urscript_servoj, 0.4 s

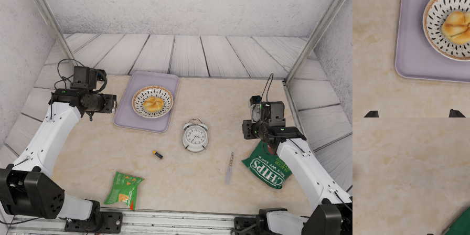R joints 7 73 53 -32 -1 -2, 341 -264 166, 62 8 -78, 15 -99 1, 35. L joints -3 84 80 -51 0 -1, 379 285 231, 56 -3 -82, -5 -100 0, 59. Camera -96 -1 867, 55 3 -83, 4 -100 0
servoj([0.1166, 1.2753, 0.9300, -0.5576, -0.0170, -0.0412]) # right
rq_move(154) # right
servoj([-0.0606, 1.4727, 1.3888, -0.8891, -0.0034, -0.0095]) # left
rq_move(84) # left

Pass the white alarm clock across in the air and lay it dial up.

servoj([-0.0025, 1.2668, 1.0451, -0.7066, -0.0071, -0.0199]) # right
rq_move(153) # right
servoj([-0.0606, 1.4727, 1.3888, -0.8904, -0.0036, -0.0095]) # left
rq_move(82) # left
